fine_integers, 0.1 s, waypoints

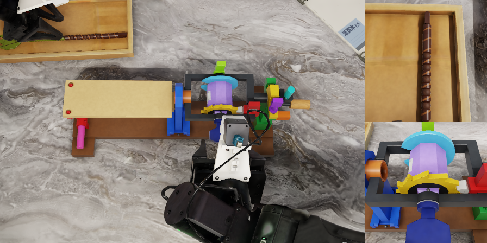R 229 -86 125, 87 2 -49, 1 -100 -4, 58. L 490 218 56, 5 -69 -72, -100 -7 0, 32. Camera -4 -6 834, 36 -2 -93, 1 -100 3
22938,-8564,12460,-26832,216,-15656,5827,49049,21786,5603,18430,-17150,7440,3246

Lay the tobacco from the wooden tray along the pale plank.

23431,-8494,12240,-26831,455,-15601,5430,49158,21097,5128,18544,-17082,7502,3356
